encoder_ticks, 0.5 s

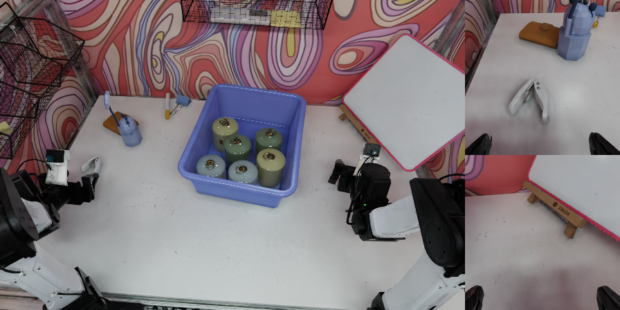R joints 3 98 24 53 13 4, 405 -319 74, 93 -18 -33, -19 -98 1, 94. L joints 41 90 23 35 39 22, 331 446 66, 91 -5 -41, -5 -100 0, 79. Camera -123 -3 736, 64 4 -77, 6 -100 0
2086,3163,2323,2654,2190,2092,94,2509,3072,2308,2445,2494,2301,79

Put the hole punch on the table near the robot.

2086,3163,2323,2654,2190,2092,94,2564,3096,2350,2382,2575,2361,78
